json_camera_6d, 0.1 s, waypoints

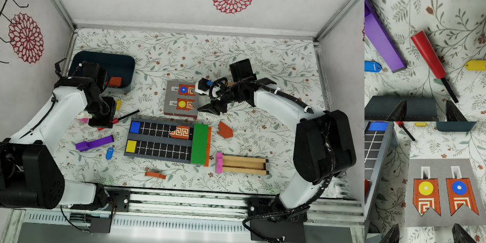R 74 -75 783, -77 14 62, 10 -94 34, 64. L -258 -5 757, 2 33 94, 6 -94 32, 46. Camera 800, 2 -33 -94
{"right": {"position": [0.074, -0.075, 0.783], "rotation": [-0.625, -0.326, -0.709, 0.103, -0.935, 0.338], "gripper": 0.064}, "left": {"position": [-0.258, -0.005, 0.757], "rotation": [-0.998, -0.047, 0.043, 0.059, -0.944, 0.325], "gripper": 0.046}}

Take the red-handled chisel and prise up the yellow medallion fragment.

{"right": {"position": [0.074, -0.075, 0.783], "rotation": [-0.628, -0.322, -0.708, 0.106, -0.937, 0.333], "gripper": 0.063}, "left": {"position": [-0.273, -0.005, 0.772], "rotation": [-0.980, 0.199, -0.008, -0.191, -0.928, 0.318], "gripper": 0.046}}
